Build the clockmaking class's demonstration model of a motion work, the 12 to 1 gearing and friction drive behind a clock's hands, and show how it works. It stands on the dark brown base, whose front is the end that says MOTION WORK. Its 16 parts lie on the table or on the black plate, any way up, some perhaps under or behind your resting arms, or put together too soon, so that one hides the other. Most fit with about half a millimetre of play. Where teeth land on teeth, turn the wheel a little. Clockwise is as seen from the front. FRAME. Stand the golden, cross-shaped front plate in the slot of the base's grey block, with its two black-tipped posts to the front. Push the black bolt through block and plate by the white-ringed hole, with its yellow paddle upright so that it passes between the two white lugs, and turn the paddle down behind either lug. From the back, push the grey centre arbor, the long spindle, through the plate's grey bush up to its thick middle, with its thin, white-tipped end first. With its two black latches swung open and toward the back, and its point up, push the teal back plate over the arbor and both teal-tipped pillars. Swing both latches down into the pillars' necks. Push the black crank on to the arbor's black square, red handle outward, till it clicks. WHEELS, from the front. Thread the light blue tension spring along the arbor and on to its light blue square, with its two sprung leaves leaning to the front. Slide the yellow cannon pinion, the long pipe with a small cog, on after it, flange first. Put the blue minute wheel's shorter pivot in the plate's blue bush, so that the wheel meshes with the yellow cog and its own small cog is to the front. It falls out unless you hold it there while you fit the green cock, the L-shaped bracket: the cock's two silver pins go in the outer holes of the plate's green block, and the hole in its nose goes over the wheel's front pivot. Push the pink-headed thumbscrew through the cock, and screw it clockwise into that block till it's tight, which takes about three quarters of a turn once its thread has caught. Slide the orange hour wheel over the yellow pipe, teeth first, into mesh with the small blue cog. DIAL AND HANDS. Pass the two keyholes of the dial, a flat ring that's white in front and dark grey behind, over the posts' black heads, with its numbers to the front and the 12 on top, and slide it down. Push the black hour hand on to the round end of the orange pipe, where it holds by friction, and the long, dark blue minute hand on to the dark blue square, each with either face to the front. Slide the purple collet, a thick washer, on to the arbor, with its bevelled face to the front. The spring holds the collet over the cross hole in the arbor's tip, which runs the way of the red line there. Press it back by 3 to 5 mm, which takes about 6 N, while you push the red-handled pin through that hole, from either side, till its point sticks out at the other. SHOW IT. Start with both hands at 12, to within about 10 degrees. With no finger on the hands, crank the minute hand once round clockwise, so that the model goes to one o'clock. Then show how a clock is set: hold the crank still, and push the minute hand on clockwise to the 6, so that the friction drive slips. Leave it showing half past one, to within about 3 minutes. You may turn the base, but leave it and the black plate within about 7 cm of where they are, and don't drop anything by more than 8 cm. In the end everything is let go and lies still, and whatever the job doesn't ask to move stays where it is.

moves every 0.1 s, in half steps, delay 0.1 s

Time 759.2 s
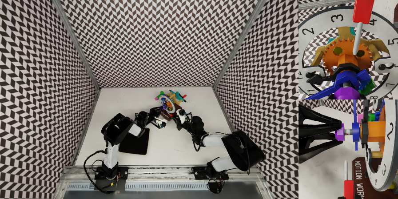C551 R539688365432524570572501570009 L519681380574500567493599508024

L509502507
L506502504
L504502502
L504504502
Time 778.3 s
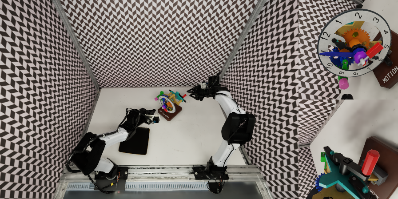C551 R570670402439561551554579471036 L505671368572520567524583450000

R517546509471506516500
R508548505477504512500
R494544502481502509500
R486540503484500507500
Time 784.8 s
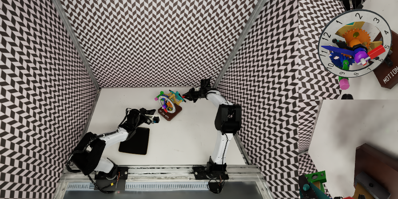C551 R566688411436563544545577456016 L505671368572520567524583450000

hold
hold
hold
R500502506
R497508512
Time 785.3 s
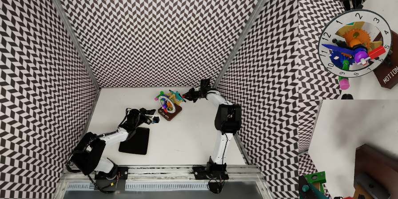C551 R566689411436563544545577456016 L505671368572520567524583450000

R493512517
R489514519
R487510521
R485508521
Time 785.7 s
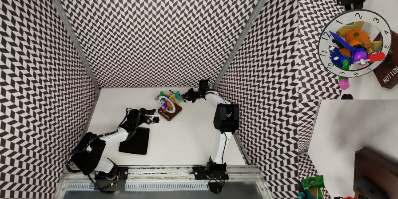C551 R564692413436562544545578456016 L505671368572520567524583450000

R484506523500502498490
R482504523
R482500523
R482498523
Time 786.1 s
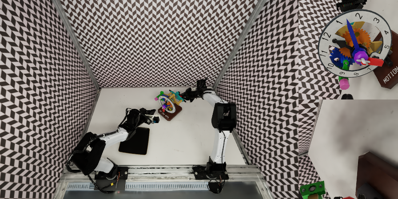C551 R561693415436562544545578456016 L505671368572520567524583450000

R482492523498502498490
R482490523
R483486519
R485484517
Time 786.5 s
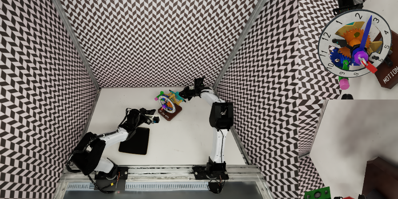C551 R557692420436562545545578456016 L505671368572520567524583450000

R487480515
R489476515
R491474511
R491470509
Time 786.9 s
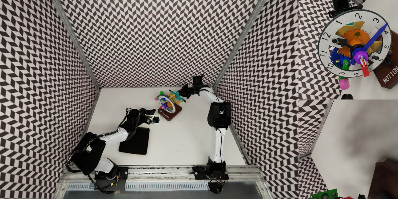C551 R555690422436563544545578456016 L505671368572520567524583450000

R492466507
R494462506
R498458502498500500490
R500458500
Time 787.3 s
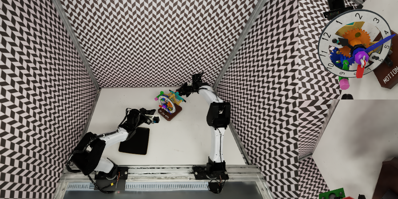C551 R554685423437563544546577455016 L505671368572520567524583450000

R504458496
R507458491500498500490
R511460489
R513458485
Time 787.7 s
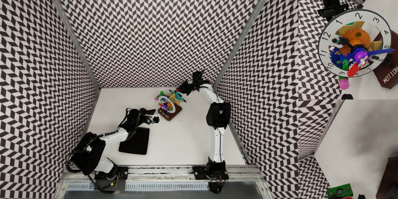C551 R554682423437564544545577455016 L505671368572520567524583450000

R519454483
R521452478
R522448470
R528444466504498502490
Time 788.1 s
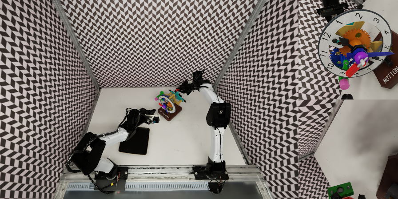C551 R554681423437564544546576455016 L505671368572520567524583450000

R533442460
R537444455
R539454453
R541472453
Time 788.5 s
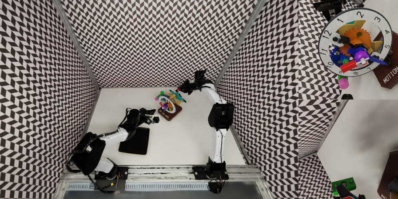C551 R557676420436561546544579457016 L505671368572520567524583450000

R539486455
R537496457
R535506459498496496490
R533512462498496494490
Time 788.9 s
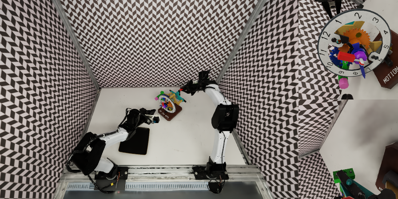C551 R560674417435560546543580457016 L505671368572520567524583450000

R530520464498496494490
R528526466498498494490
R524532470497498492490
R522536474497498492490
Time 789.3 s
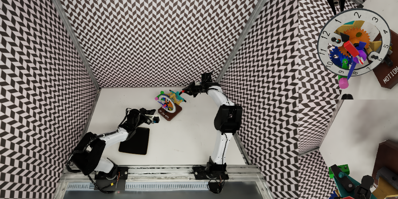C551 R564676413434559546542580457016 L505671368572520567524583450000

R517536483497498492490
R511536487501498492490
R506534496504498494490
R502528502506498494490
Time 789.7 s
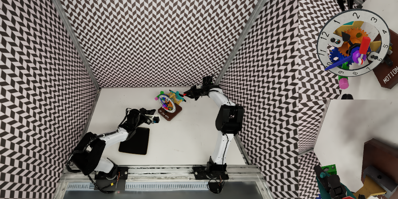C551 R567684410435563543543577453016 L505671368572520567524583450000

R499514508508498495490
R497512510508498497490
R497514508
R497516508
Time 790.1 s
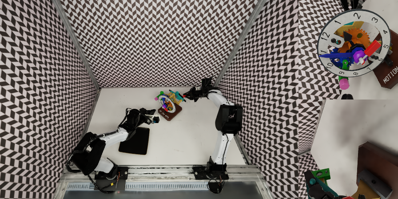C551 R567686410436562545544578455016 L505671368572520567524583450000

R495516508502498498490
R493516509
R494512506
R496504504
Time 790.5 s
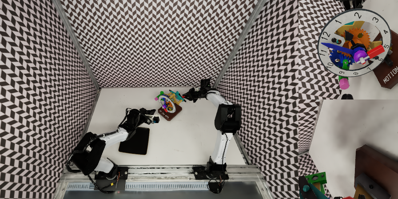C551 R566689411436563544545577455016 L505671368572520567524583450000

hold
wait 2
L513496517498500502500
L524492532
L536486550496500502500
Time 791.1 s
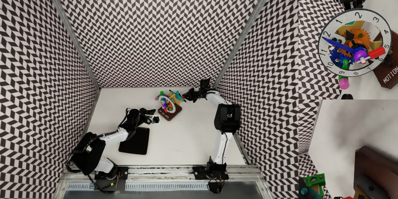C551 R566690411436563544545577455016 L506671368572520567524583450000

L542486557
L544490555494500504500
L544494553494500504500
L542496549494500504500
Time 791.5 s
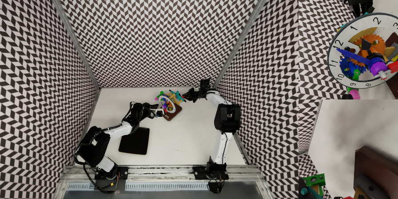C551 R566690411436563544545577456016 L512666378572519567524584450000

L537496543
L533498536496498502500
L524502524
L522510521
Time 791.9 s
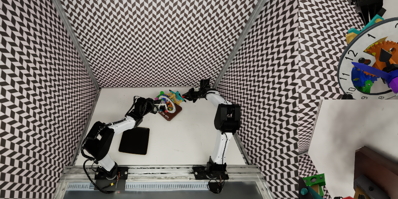C551 R566690411436563544545577456016 L515663383572519567524584451000

L523516518
L527516520
L527514518
L523512514
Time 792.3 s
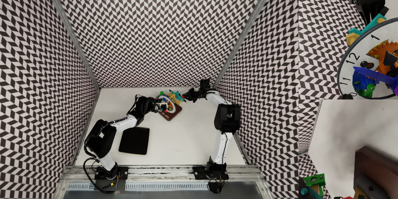C551 R566690411436563544545577456016 L517665386572520567524583450000

L523510514
L525510514
L525510514
L521510511
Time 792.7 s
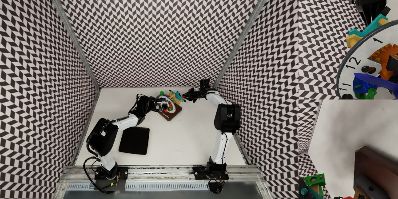C551 R566690411436563544545577456016 L519665387572520567524584450000

L517510509
L515510507
L515510507
L514510505
L514510505
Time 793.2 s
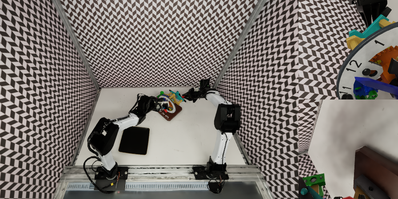C551 R566690411436563544545577456016 L520665388572520567524584450000

L512510503
L506508502
L502504502
hold
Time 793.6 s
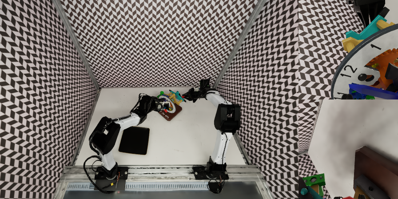C551 R566690411436563544545577456016 L521666388571521567523583449000

hold
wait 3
L506498494
L511496487
L519496481
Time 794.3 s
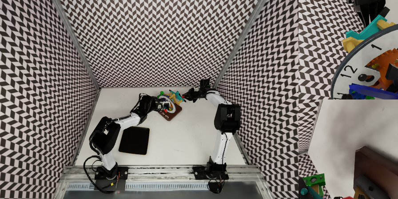C551 R566690412436563544545577456016 L522666388571521567523583449000

L520494477
L518494477
L516494475
L514496473
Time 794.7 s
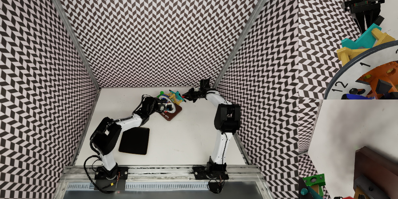C551 R566690412436563544546577456016 L526666385571521567523583449000

L516498471
L514502471502498498500
L514506469
L512510471
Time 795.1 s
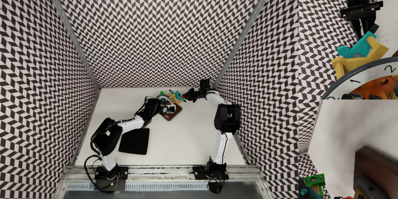C551 R565690412436563544546577456016 L529667382571522567523583449000

L512512473
L510516475
L510520475
L510530477
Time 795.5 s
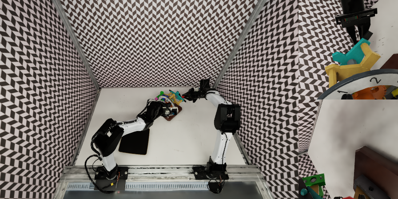C551 R565690411436563544546577456016 L533667378571520568524583450000

L511536479500500498500
L509542479
L507542481
L505544484
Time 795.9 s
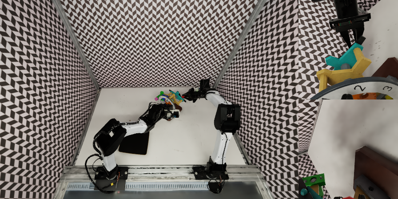C551 R565690411436563544546577456016 L535671375571519567525583450000

L505546484
L501548486500502502500
L499548486
L497548488
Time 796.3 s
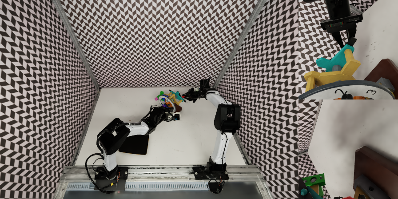C551 R565690411436563544546577456016 L537675374572519567525583450000

L497550488
L495550490
L493550492
L490548495
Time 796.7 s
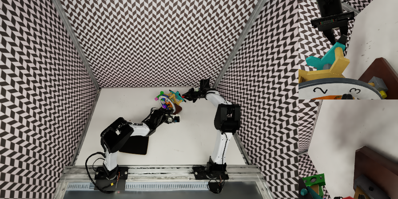C551 R565690411436563544546577456016 L538681373572519567524583450000

L490548497
L486548499
L484548501
L480546501
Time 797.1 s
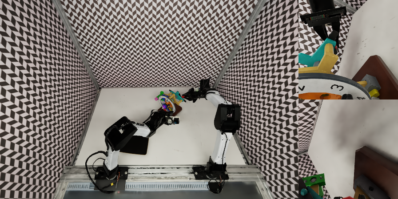C551 R565690412436563544546577456016 L538686374572519567524583450000

L478544506
L475540510
L471538514
L469536514500502502500
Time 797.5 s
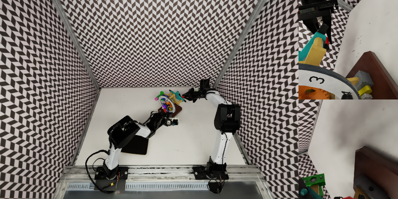C551 R565690412436563544546577456016 L537691375572520566524583450000

L467534516
L467534516
L467532516
L465530517
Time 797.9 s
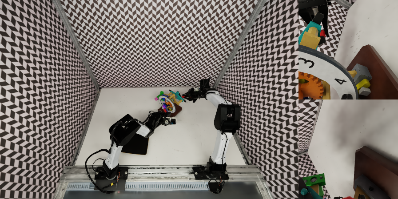C551 R565690412436563544546577456016 L534695378573520566524582449000

L467526514
L469524512
L471520510
L471518510
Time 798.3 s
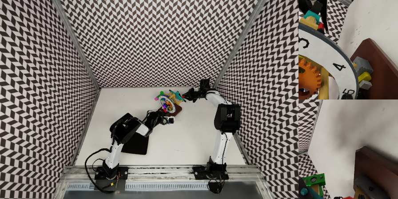C551 R565690412436563544546577456016 L532697380573520566524582448000

L471518512502498506500
L469518512502498506500
L475518510502498506500
L476516506
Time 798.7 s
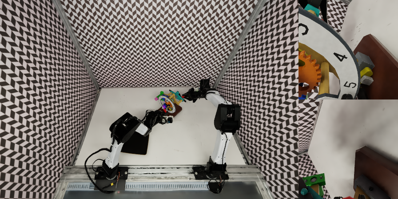C551 R565690412436563544546577456016 L530698382573520566524582449000

L480514503
L482512503
L482512503
L482512501
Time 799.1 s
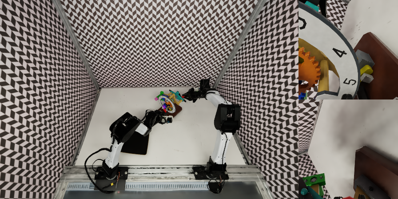C551 R565690412436563544546577456016 L530698382573520566523583449000

L484510501
L490508499
L498500498
L500496500
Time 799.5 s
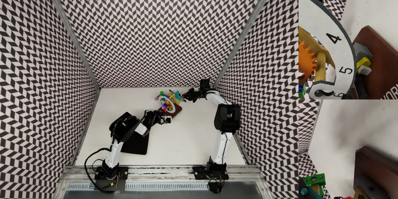C551 R565690412436563544546577456016 L527700382572522566522583449000

L502496500
L502496500
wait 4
L502496494
L503494490502500498500
L493492480
L486490471
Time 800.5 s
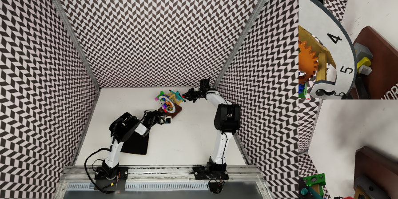C551 R565690412436563544545577456016 L527700382572521567523583450000

L477494464496500500500
L479486461496502500500
L472450468
L464426472
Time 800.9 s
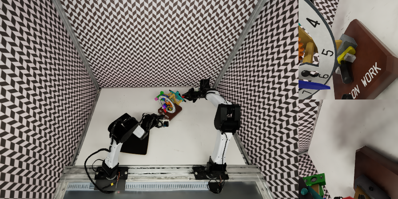C551 R565690412436563544545577456016 L522703376571525566520582447000

L458412471500502498500
L450416473
L448432470494502502500
L447450466490504507500
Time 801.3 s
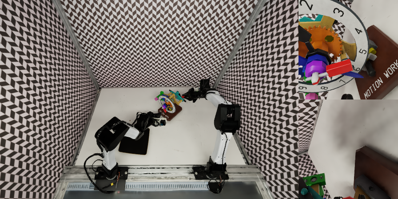C551 R565689412436563544545577456016 L514686373571519567524584451000

L447448466492502507500
L448436470496502502500
L466458476
L483488481494504504500
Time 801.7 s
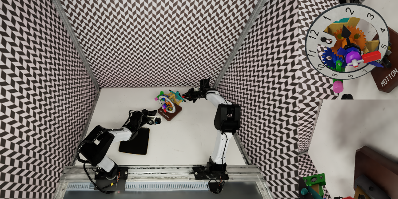C551 R565689412436563544545577456016 L507675370571516568526584453000

L497520484489504509500
L499526488489504509500
L499518490492502507500
L499510490494502504500
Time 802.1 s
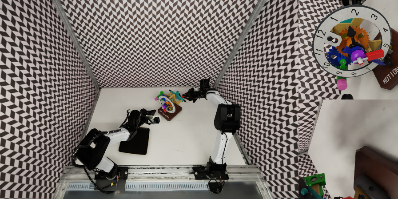C551 R565689412436563544545577456016 L506675369571519568524584451000

L499506492
L500500494
L502496496
L502496496
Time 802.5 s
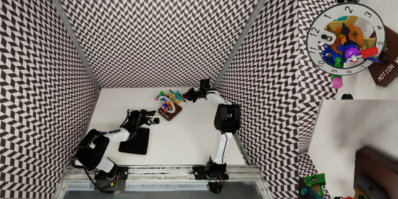C551 R565689412436563544545577456016 L506676368571521567523583449000

hold
hold
hold
hold
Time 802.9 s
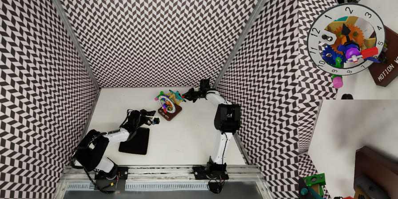C551 R565689412436563544545577456016 L505676368571521567523583449000

hold
R500500500500500500519
R500500500500500500519
R500500500500500500516
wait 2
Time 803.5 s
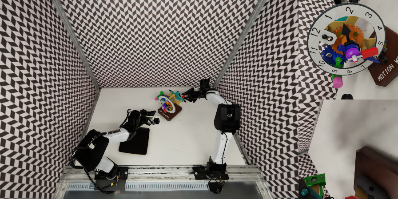C551 R565689412436563545545578456033 L505676368571521567523583449000

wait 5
R507494491 L500498502500500500540
R515488485496500500500 L500498502500500500540
R518482475496498500500 L500498502500500498525
R522478466494496498500
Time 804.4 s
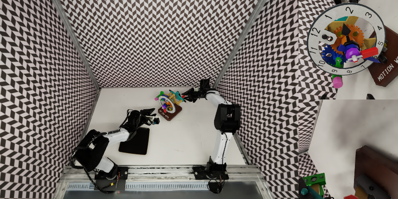C551 R566690411435563543545577455033 L505676368571521567523583449039

R537456459
R549436452
R537438461
R537436461504496500500
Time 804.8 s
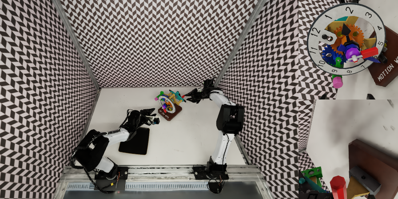C551 R573685406436564542545576452033 L505676368571521567523583449039

R529444462504494500500
R529452460
R518462467
R520460475
